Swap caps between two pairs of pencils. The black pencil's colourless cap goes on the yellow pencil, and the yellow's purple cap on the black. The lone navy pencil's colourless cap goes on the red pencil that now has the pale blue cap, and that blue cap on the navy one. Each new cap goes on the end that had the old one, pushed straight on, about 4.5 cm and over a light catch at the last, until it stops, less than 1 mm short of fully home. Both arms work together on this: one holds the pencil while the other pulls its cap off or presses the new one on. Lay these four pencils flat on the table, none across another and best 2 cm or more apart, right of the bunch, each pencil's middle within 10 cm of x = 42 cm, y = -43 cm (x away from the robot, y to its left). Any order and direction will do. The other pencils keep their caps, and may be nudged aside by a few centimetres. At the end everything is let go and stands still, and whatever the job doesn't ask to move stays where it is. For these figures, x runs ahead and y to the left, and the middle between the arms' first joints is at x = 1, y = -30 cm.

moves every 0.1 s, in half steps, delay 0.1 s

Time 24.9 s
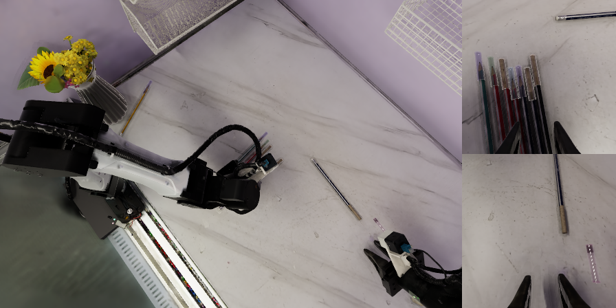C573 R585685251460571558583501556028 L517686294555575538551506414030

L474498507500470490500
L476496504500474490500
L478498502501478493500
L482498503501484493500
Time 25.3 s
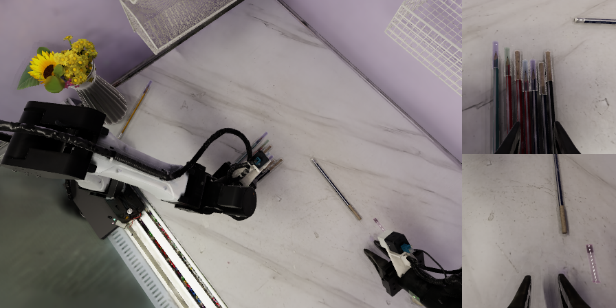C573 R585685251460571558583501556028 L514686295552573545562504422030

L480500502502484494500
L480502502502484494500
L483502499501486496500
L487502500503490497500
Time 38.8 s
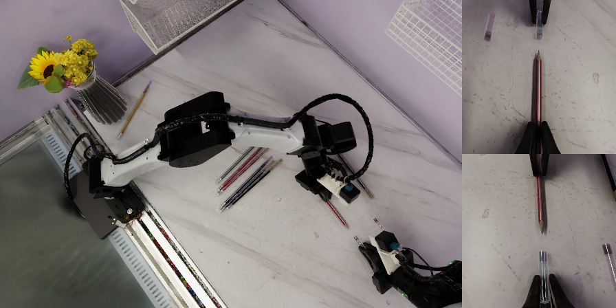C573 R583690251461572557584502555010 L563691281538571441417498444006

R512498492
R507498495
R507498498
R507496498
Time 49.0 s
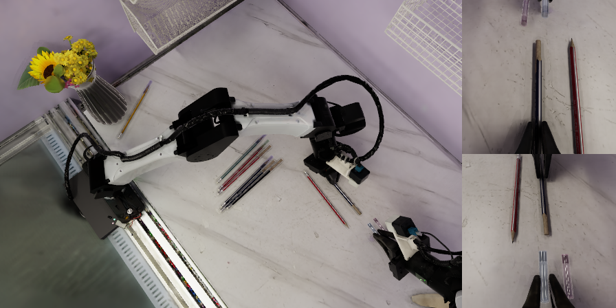C573 R591686259460571557582501557010 L569691292538573443419497442005

L508472496498502493496
L507478503499500494496
L508482506
L507486508
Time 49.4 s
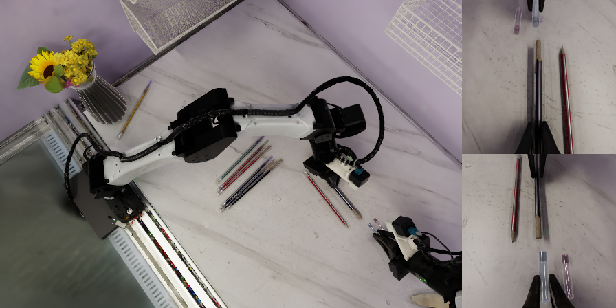C573 R591686259460571557582501557010 L568690290537572441417497444005

L506490505
L505494504
hold
hold
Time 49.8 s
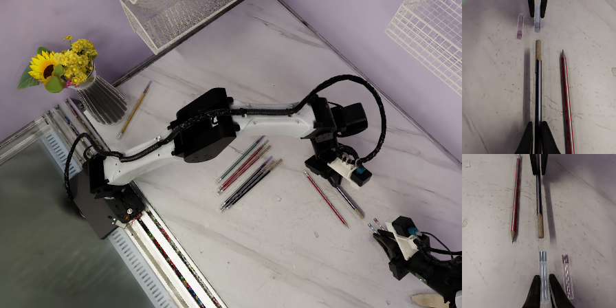C573 R591686259460571557582501557010 L569688290539571441417498444005

hold
L497504500
L497504500
L497504500
L497504500
L497504500
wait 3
L498504499
L497504500
L499504502
hold
hold
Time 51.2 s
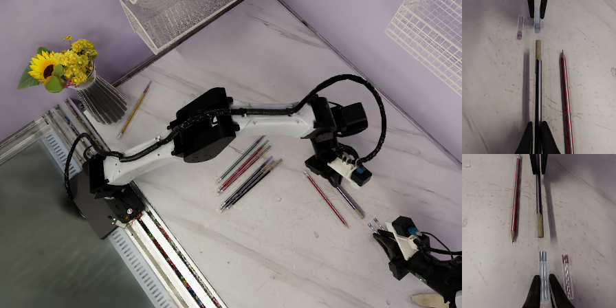C573 R591686259460571557582501557010 L569688290538571441417498444005

hold
R499500504
R497502507500498500491
R496502512
R494500513
R496502515
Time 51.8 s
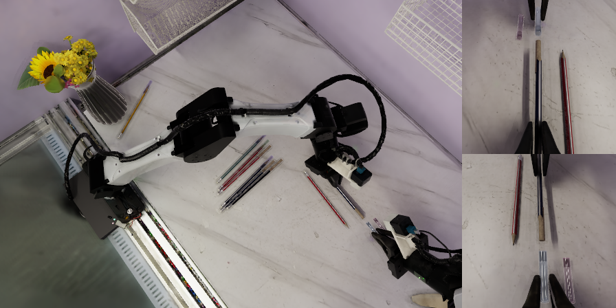C573 R590686260459571557582501557010 L569688290538571441417498444005

R496500515
R496500515
R496502515
R495502516
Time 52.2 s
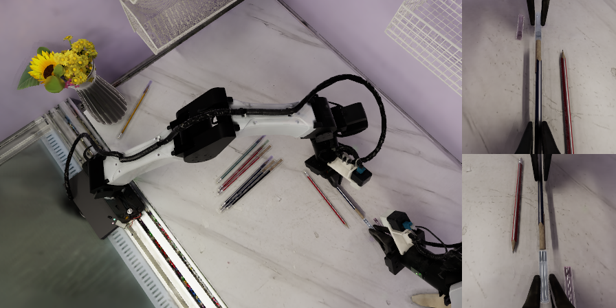C573 R589686262459571557582501558010 L569688290538571441417498444005

R492500517
R493500518
R497500510
R502498504
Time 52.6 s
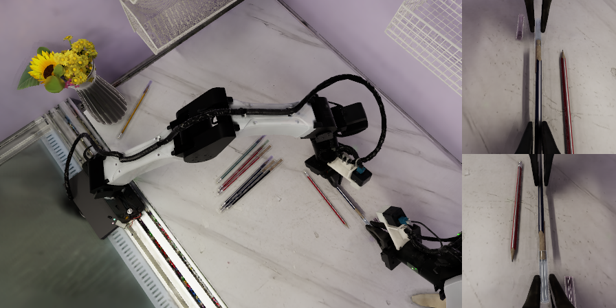C573 R587687264459571556582502558010 L569688290538571441417498444005

R503498503
R503498503
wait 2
R501500506504498501492
R498500509506496502492
R494500513507496503492
R489500520507496503492
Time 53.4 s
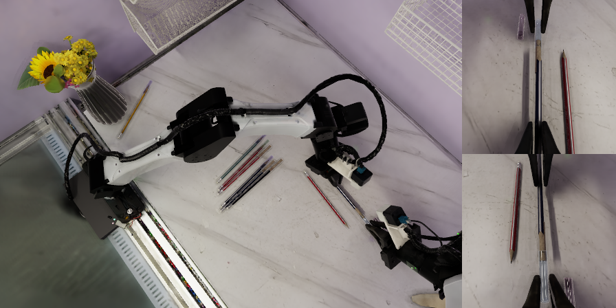C573 R587687265459571557582502557010 L569688290539572442417499444005

R486500527507496503492
R481500533507496503492
R480500535506496502492
R477498538505498504492 L501502496
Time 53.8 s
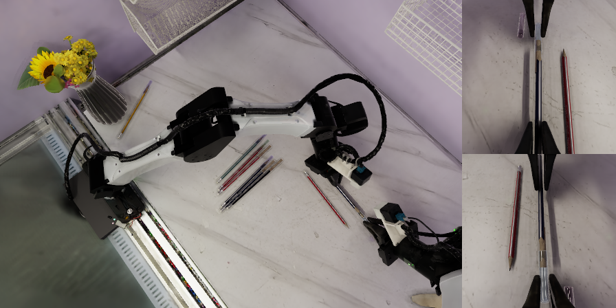C573 R586687267459571557581501558010 L569688291538572442418498443005

R471498539 L502500494
R467496541500500503492 L503500490
R463496542 L504500485
R461494543503498505492 L504498485
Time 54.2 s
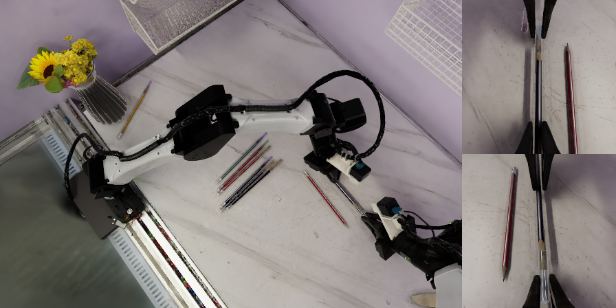C573 R585687271460572557582500557010 L569688293539573443418498442005

R472494529503498505492 L504498488
R485496516505500504492 L505500491
R490498512505498504492 L504504495
R491502508 L504510495
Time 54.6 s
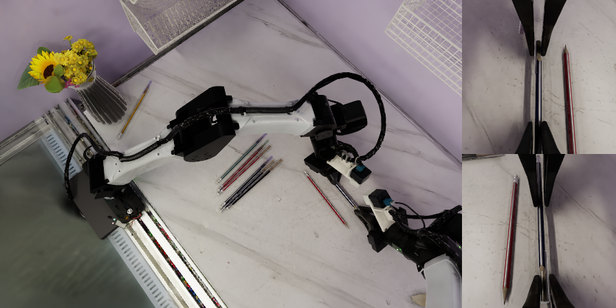C573 R582688274459572556582501558009 L569688291538573443418498443005

R495506503503500503492 L502514494
R495508503 L502516494
R494510498 L499518494
R498510496500500503492 L501518496
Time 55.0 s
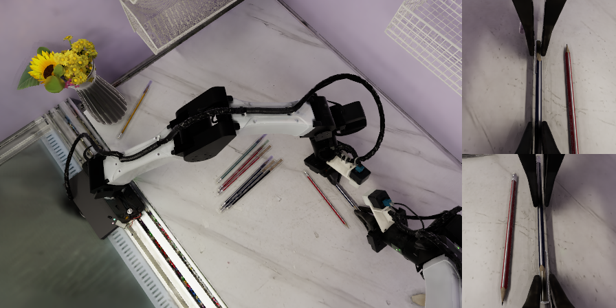C573 R582689274460572557582500557009 L569689291539573443418499443005

R498508496 L499516494
R497506497 L500514497
R496506499 L497514497
R494506498 L497514497
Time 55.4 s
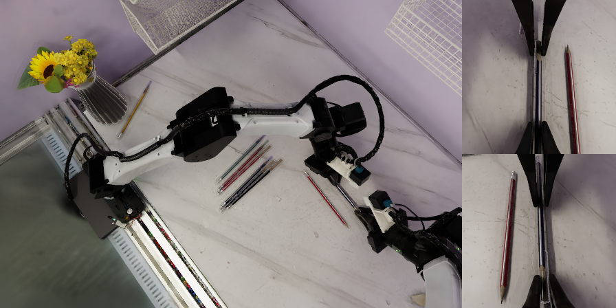C573 R582689273460572557582500557009 L569689291540572443418500443005

R494508498 L497514497
R494506498 L497514497
R496506499 L497512497
R494504501 L497512497
R494502501 L497508500
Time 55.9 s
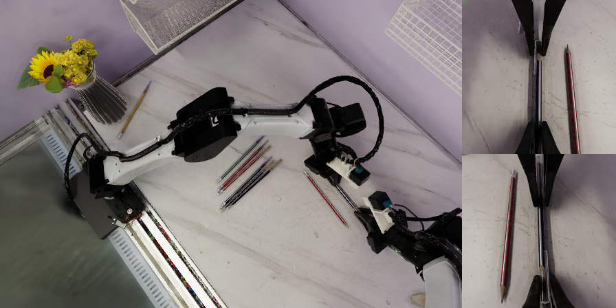C573 R582690273460572557582501557009 L569690291539572443418500443005

R496500502 L497506500
R497496503
R497496503
R497496503
R497496503
R497496503
R497496503
R497496503
R497496503
R497496503
R497496503
R497496503
R497496503
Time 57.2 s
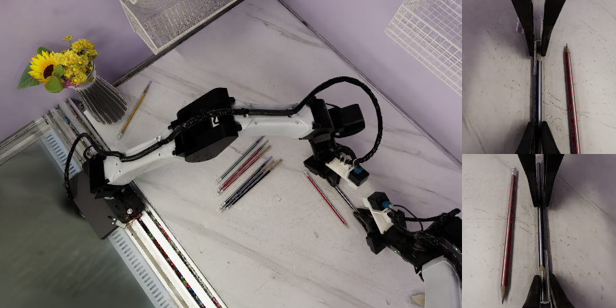C573 R582690273460572557582501557010 L569691291539571442418499443005

R499496502
R497496503
R499496502
R499496502
R494496511
R488498518504498501492
R486498524
R482498529506498502492
R482496526
R484496520 L502500494
R487496513 L503500493
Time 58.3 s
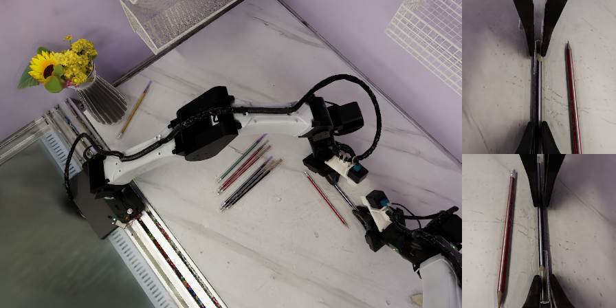C573 R582690274460572557582500557010 L569691292539571442418498443005

R491496508502500504492 L502500491
R491496508 L502500491
R493496502 L502500491
R497496497500500503492 L502500491
R498494496 L503500493
R498496496 L503500493
R498496496 L502500494
R498496499 L503500497
R497494500
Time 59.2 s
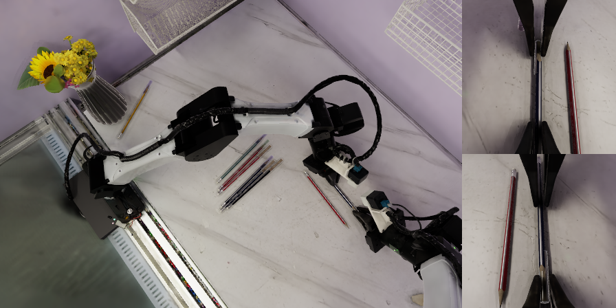C573 R582690273460572557582500557010 L569691291539571442418498443005

R497496500
R499494502
R499496502
R499496502
R497496503
R497496503
R497496503500500500520 L503500500501500498526
R497496503500500500520 L503500500501500498526
R500498500498502499516 L502500501501500498518
R519508489492506491500 L493500518
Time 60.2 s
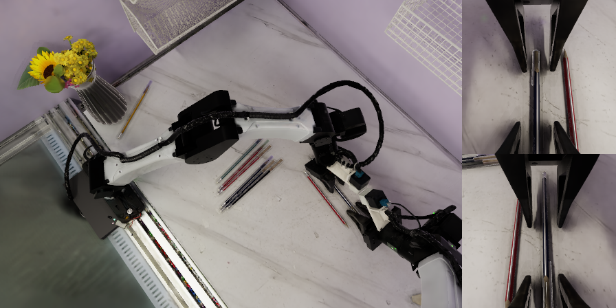C573 R579689275455567559581502559028 L570691288539571441417500445030

R523512488490506490500 L492500522
R523512488490506490500 L492500519
R523488488490506490500 L493464515
R519460489492504491500 L492426514
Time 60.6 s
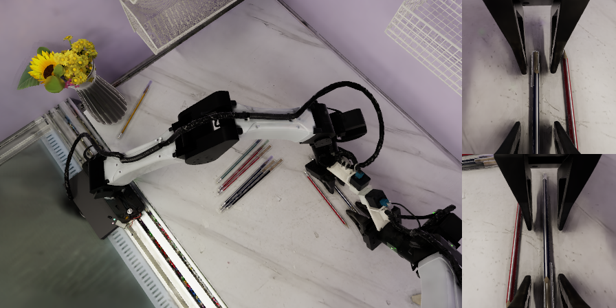C573 R579689275456568558581502559028 L570691288539571441417500445030

R515442491495502493500 L494404513
R515428497498502493500 L498388512
R523438490498502493500 L494400508
R528454481497504495500 L487416503
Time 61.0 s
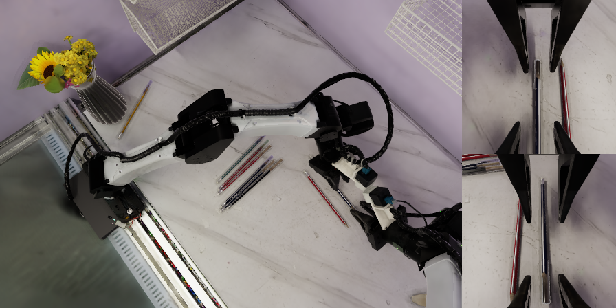C573 R580683275457569558581502558028 L571683289538571441417499444030

R544474464495504496500 L479434494
R556484453497504495500 L477440484
R570498448498502493500 L473448470
R571516444 L475456464502498494500
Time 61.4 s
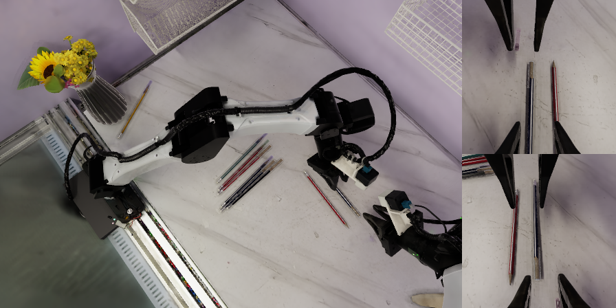C573 R586678271460570559583501555028 L567680288536572441417495444030

R551528456 L488458467505500491500
R531550461493496502500 L497480472504500488500
R519560467492496504500 L501502483504498488500
R509556479493496502500 L502518494505496491500
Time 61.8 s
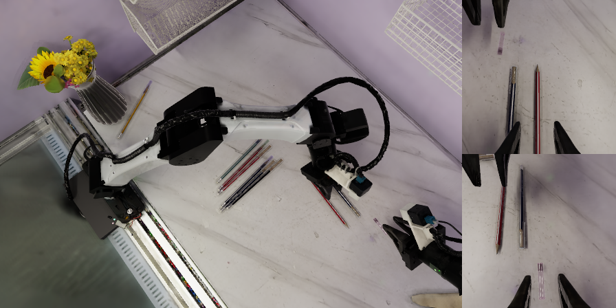C573 R596680265462570561584499554028 L563681282535572439417494445030

R507546488 L510516500506496489500
R506534489 L517506504507496488500
R506528492 L515500504506498489500
R506534492 L510504503506498492500
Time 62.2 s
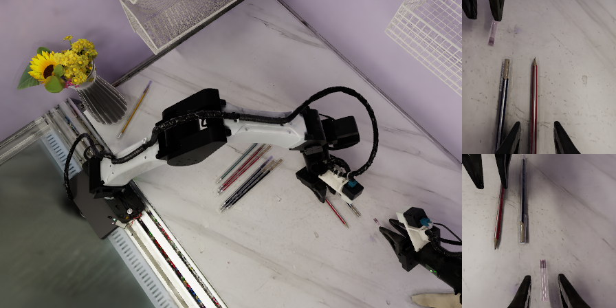C573 R596684264461570559584501555028 L562687281536571440417495444030

R505538491 L507508501505498494500
R503540490 L504514501505498497500
R502538488 L503510503
R500538487 L504510501
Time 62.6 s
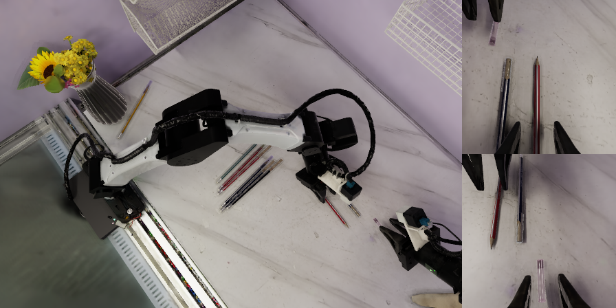C573 R597685265461570560584499555028 L563688282538570440417498444030

R500542487 L502516501
R500542487 L500518500
R498540486 L500522500
R498534486 L500524500
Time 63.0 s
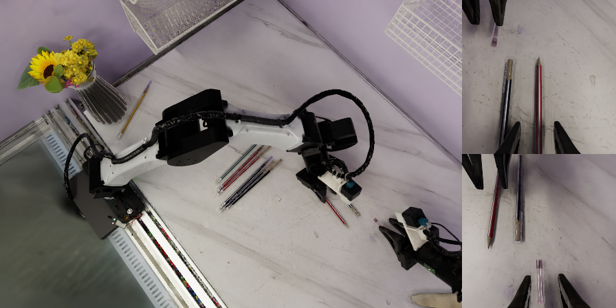C573 R597686265462570560584499555028 L564689282539570440417499444030

R498532486 L499524502
R500530487 L497520500505498504500
R500530487 L497516500505498504500
R500528487 L497514500
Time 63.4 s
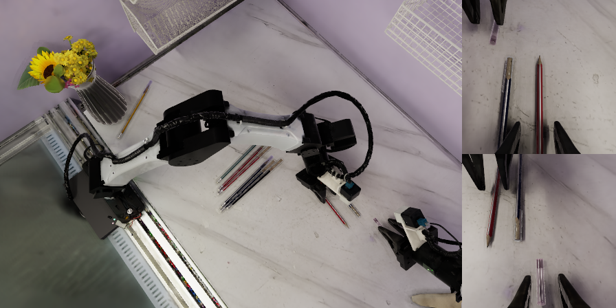C573 R597687264461570560584499555028 L564690282539570440417499444030

R500518490 L497514500
R499508494 L497514500
L497512500
L499508502
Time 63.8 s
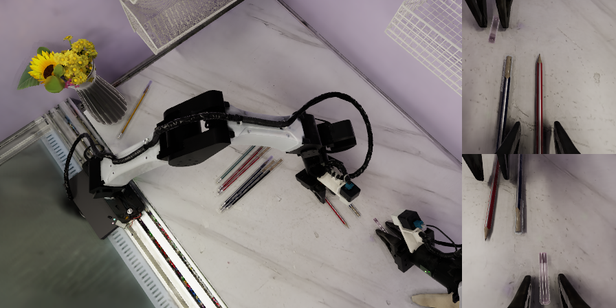C573 R597690263461571558583501555028 L564691282539571441417500444030

L499506502
hold
hold
hold
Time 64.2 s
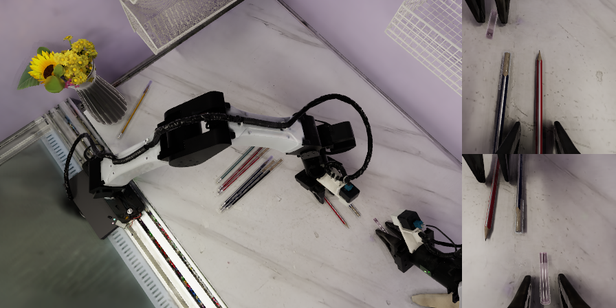C573 R597690263461571558583501555028 L563692282539572442417499444030

hold
R499498502500500500472 L500498500500500500470
R500498503500500500472 L500498500500500500471
R500498503500500500489 L500498500500500500489
R500498503500500500492
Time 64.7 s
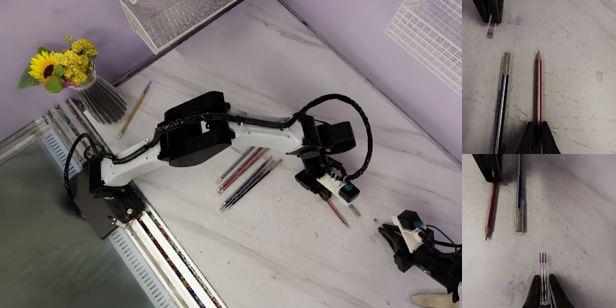C573 R597690263461571558583501555010 L563692282539572442417499444005

R502478501500500500492 L500482503
R502458501500500500492 L500466503
R500448500 L500468503
R502438501 L502468504
R497442495 L505468504
